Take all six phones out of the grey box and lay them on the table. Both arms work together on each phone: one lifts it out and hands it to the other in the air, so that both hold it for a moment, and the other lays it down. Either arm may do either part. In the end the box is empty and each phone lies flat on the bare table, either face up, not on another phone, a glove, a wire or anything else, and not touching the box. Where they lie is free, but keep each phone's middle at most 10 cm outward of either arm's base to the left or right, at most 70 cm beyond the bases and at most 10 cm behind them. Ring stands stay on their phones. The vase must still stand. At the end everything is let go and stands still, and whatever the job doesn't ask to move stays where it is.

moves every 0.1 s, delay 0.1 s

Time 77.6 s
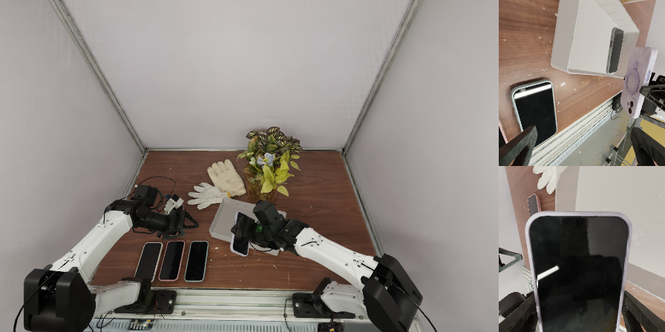C549 R487688328433569527570571491077 L445681332575566506566425499094

R487462505507505528490 L545465512502500474500
R489464506507505524490 L536470509502501477500
R489460508507505526490 L536469509502501476500
R488456510508505529490 L537467510503501473500
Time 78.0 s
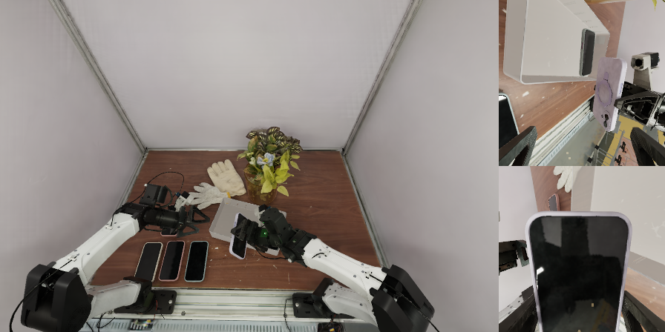C549 R486685326423556530556582490077 L456677334585552506552414502094

R490456510508505533490 L540469508503503470500
R492454510509505534490 L539467508504503469500
R492451511510505536490 L535465510506503468500
R492447512511505538490 L532466510507504467500
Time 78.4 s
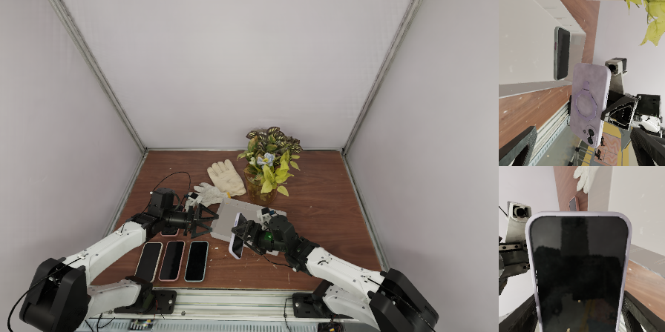C549 R485683326413537534535593488077 L467676334595531505530405508094

R492449512511504534490 L527467509508504470500
R494451512510504530490 L524465507509504473500
R496451511511504524490 L522465503511504479500
R498454509511504519490 L519465500512504484500
